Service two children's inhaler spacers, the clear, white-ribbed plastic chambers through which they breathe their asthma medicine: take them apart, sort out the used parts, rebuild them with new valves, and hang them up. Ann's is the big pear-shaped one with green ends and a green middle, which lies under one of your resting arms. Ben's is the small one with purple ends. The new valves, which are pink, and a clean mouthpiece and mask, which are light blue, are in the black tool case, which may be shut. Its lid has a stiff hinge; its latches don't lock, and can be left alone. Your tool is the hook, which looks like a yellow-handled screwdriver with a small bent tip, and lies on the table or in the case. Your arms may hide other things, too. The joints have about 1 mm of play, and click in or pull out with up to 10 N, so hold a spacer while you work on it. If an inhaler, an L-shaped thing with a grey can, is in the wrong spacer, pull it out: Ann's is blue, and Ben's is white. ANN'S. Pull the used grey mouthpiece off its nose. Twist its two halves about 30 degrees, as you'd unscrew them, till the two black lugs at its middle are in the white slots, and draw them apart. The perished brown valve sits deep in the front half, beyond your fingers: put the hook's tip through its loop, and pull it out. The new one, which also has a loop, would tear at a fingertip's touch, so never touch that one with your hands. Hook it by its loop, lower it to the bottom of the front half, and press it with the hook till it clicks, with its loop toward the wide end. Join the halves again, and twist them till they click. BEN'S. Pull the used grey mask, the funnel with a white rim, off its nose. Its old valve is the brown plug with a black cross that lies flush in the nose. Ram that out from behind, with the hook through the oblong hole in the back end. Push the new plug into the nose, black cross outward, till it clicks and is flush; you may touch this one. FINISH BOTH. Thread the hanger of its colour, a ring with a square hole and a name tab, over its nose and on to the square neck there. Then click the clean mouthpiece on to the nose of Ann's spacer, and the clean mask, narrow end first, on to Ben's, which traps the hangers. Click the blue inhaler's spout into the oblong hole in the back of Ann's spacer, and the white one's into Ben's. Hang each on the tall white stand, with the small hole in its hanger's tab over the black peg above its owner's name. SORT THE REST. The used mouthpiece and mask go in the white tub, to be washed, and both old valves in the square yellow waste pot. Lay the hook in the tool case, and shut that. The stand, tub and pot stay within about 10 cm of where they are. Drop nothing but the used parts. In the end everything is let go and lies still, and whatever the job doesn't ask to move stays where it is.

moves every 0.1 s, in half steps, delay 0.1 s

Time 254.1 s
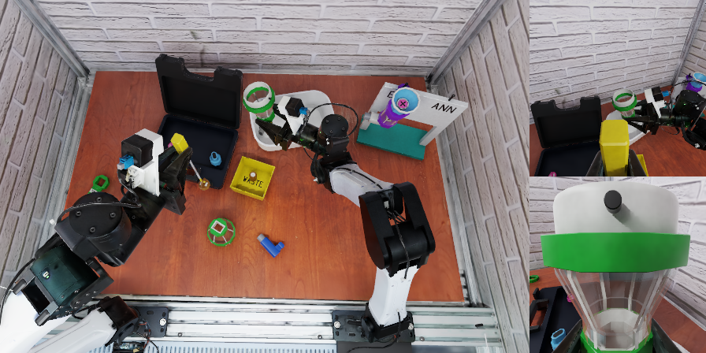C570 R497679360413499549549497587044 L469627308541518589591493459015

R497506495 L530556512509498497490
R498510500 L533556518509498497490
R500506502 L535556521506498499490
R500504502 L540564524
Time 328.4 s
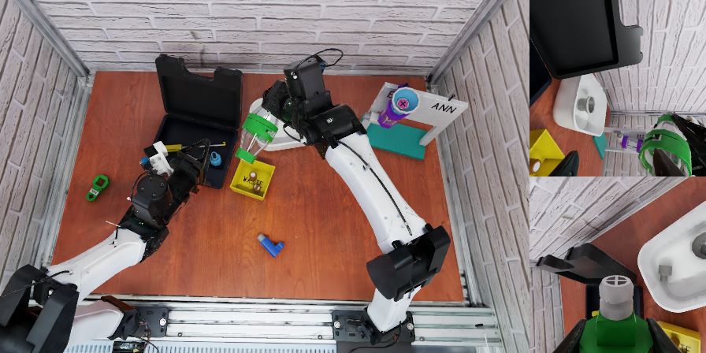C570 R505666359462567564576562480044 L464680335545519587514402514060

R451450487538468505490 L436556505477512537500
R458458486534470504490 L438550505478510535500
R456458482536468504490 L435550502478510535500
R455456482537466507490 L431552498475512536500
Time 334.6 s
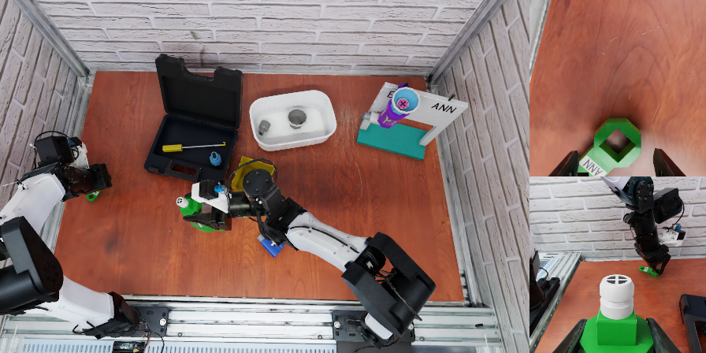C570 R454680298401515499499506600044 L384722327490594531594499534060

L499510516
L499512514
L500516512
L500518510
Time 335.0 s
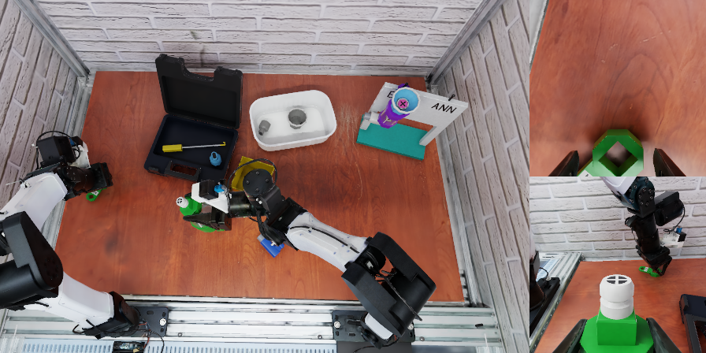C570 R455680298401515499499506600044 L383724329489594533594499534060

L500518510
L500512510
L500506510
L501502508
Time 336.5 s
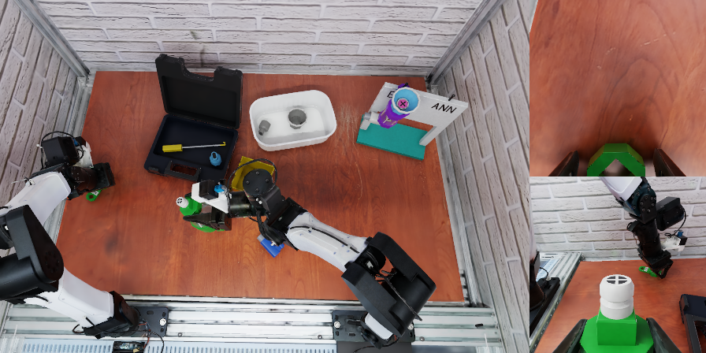C570 R455680298401515499499506600044 L383726330488594533594500533051

L500498500500500500460
L502502498498500500460
L502502498498500500460
L504474491496500499490
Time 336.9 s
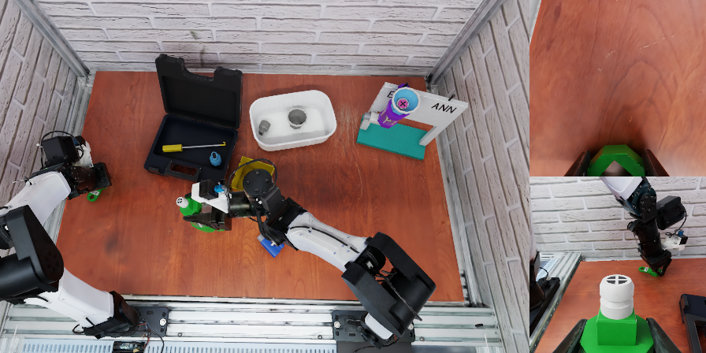C570 R455681298401516499499506600044 L383726331488594533594500533041

L507446485492500497490
L522414482495506495490
L535386484501512496490
L565368479509526494490
L588368473510536490490
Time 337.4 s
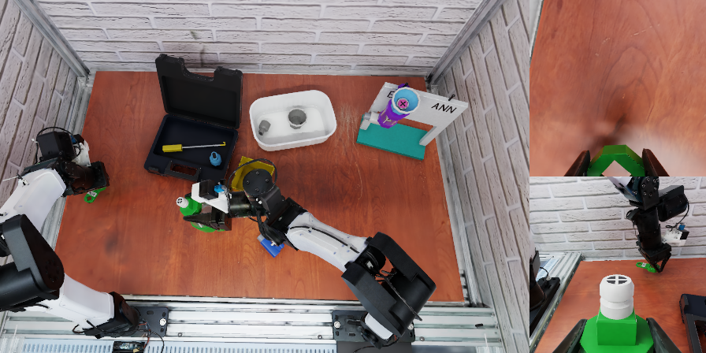C570 R455681298401516499499506600044 L387715327491595530595500530041

L602376462509544485490
L607382458505546483490
L607384456505548483490
L609384457507548483490
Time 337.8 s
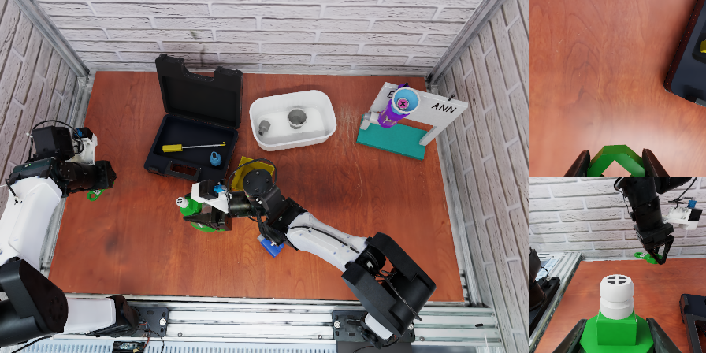C570 R455681298401516499499506600044 L402698322503594534599493509041

L612384453509550483490
L613384449509550481490
L613386447509550481490
L613388447509552481490
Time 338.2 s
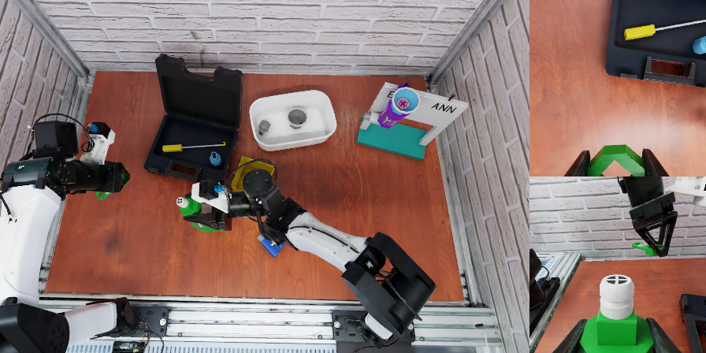C570 R455681298401516499499506600044 L417685318516592535598487488041

L615392446509552481490
L616394444512552480490
L604408443509548481490
L593420444509542481490
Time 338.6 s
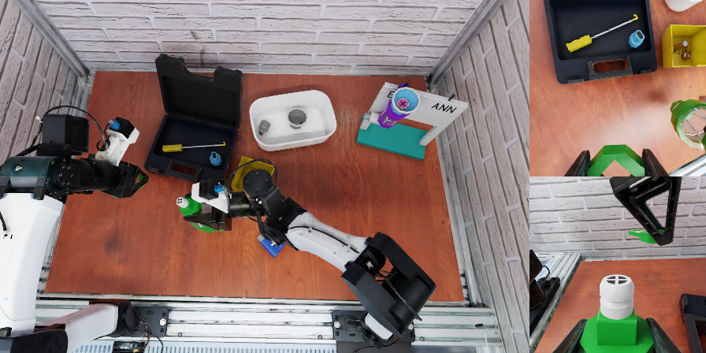C570 R455681298401516499499506600044 L434670312531589532591481463041

L574434450507534483490
L570446452507532483490
L567450455509532483490
L551458464508524487490
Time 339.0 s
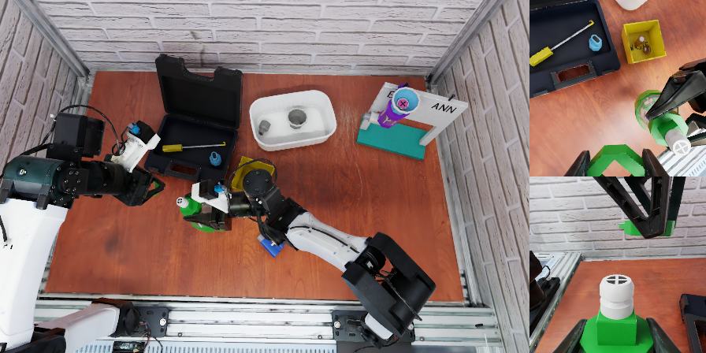C570 R455681298401516499499506600044 L445664306541587526582477448041

L547460466511522486490
L542460469511520486490
L542462471511520486490
L535466474510518488490
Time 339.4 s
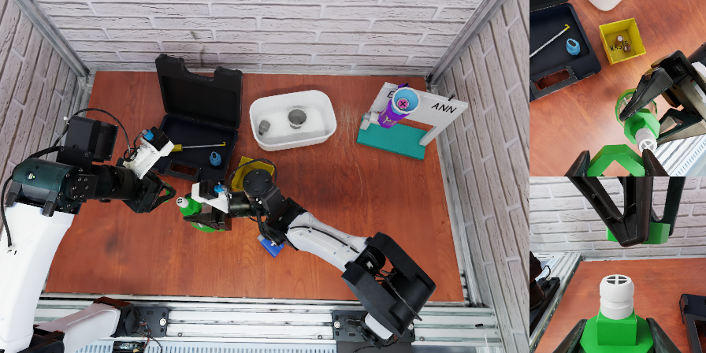C570 R455681298401516499499506600044 L452662302547586522575474440041

L528476479510514490490
L521480484510510490490
L521486485510508490490
L519490487508508491490
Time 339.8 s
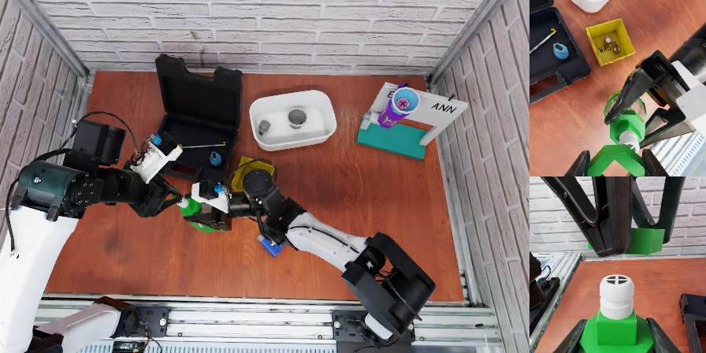C570 R455681298401516499500506600044 L455663300549585520573474436041

L520492489508508491490
L520492491508506489490
L516488491508504489490
L512482492508504489490
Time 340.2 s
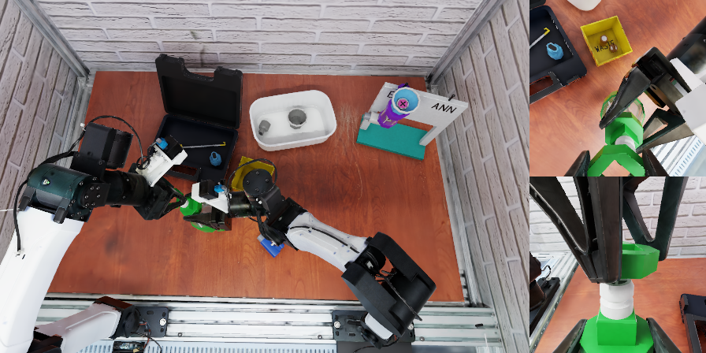C570 R455681298401516499500506600044 L457665299549585519571473435041

L511476494510504490490
L509476494510504492490
L510476492508504491490
L510478492508502491490
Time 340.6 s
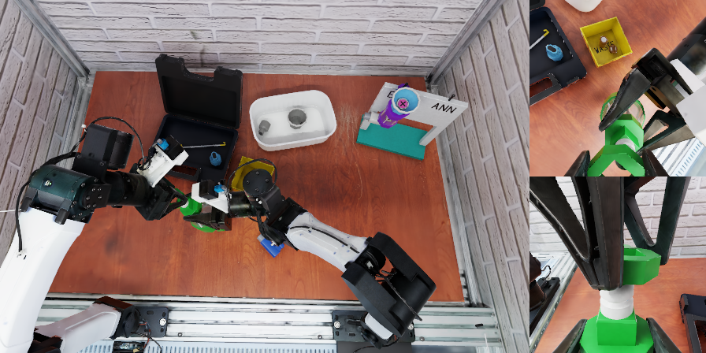C570 R455681298401516499500506600044 L457665299550584520571474434041

L508480491505502493490
L505488495503502494490
L504496499
hold
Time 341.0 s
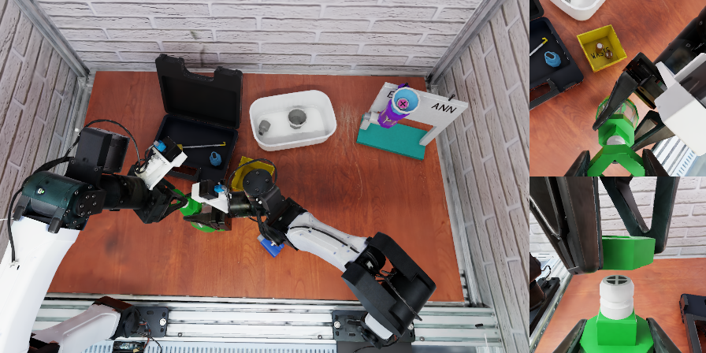C570 R455681298401516499500506600044 L458662298553582522569473433041

hold
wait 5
L501508504502504502490
L503512505506506503490
L505518505507510505490
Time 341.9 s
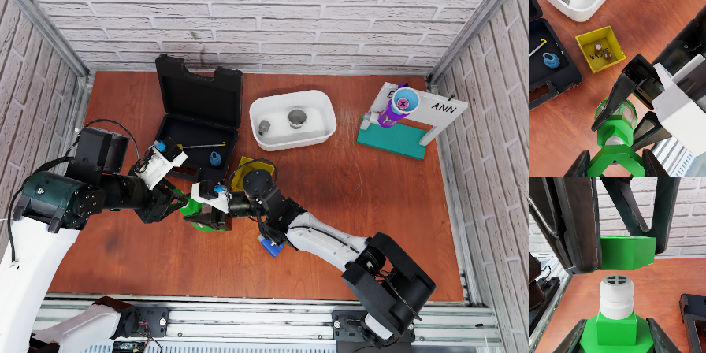C570 R455681298401516499500506600044 L458662298554582522569473432041

L505518505505510505490
L501510504505508505490
L497506506505504505490
L497508504
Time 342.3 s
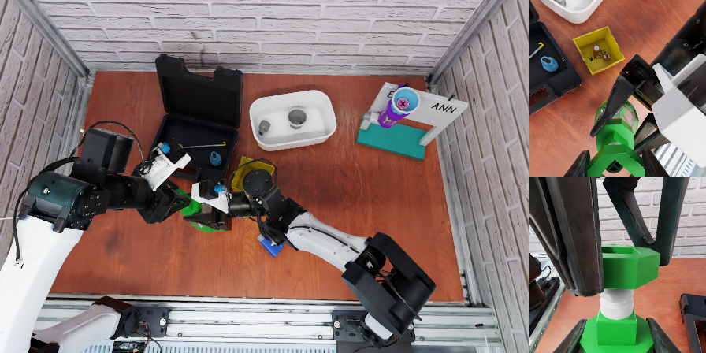C570 R455681298401516499500506600044 L459663298554581522567475430042

L497508504
L496508501
L496508501
L496506501
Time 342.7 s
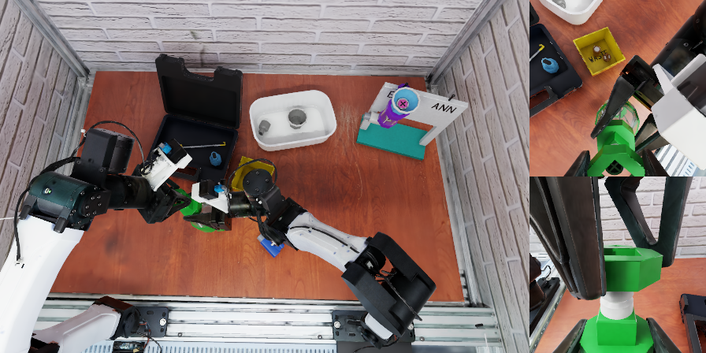C570 R455681298401516499500506600044 L459664298553582522566476429042

L498504502
hold
hold
hold
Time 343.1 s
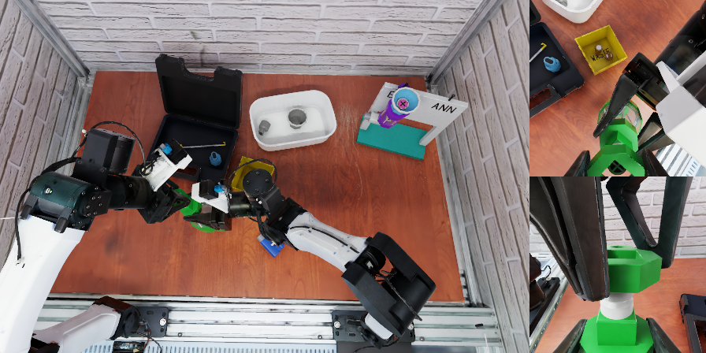C570 R455681298401516499500506600044 L459664299552582522566477429042

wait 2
L502504500
L502506498
L504508499
L504508499
L504508501
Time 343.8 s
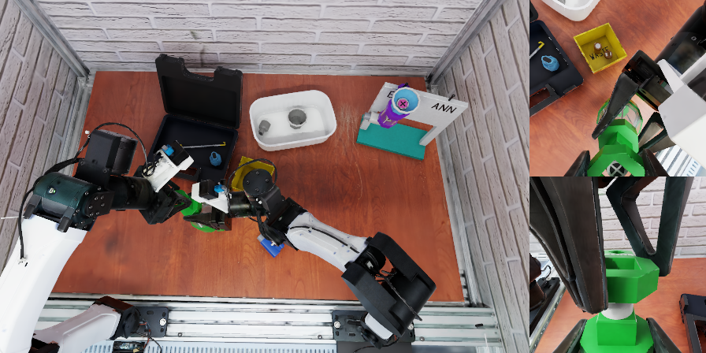C570 R455681298401516499500506600044 L459666298552583521566477428042

L506512501
L506516501
L508516501
L506510501503496496490
